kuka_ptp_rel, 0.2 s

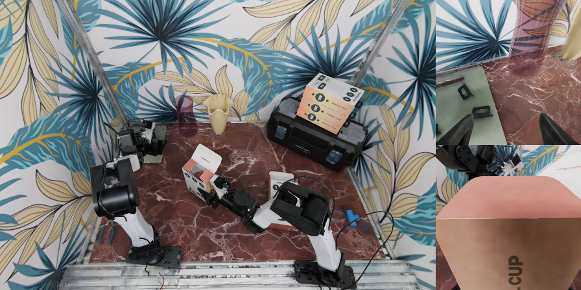R joints 61 123 45 79 2 -2, 253 148 115, 52 85 -2, 85 -52 -1, 56. L joints 23 98 51 15 34 17, 451 395 126, 86 -22 -46, -24 -97 3, 72. Camera -135 55 883, 61 6 -79, 10 -100 0

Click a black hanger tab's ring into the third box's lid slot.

R: GRIP(54.5)
L: PTP_REL {A1 0.36, A2 7.62, A3 -0.09, A4 8.62, A5 -1.48, A6 -1.16}
L: GRIP(72.6)
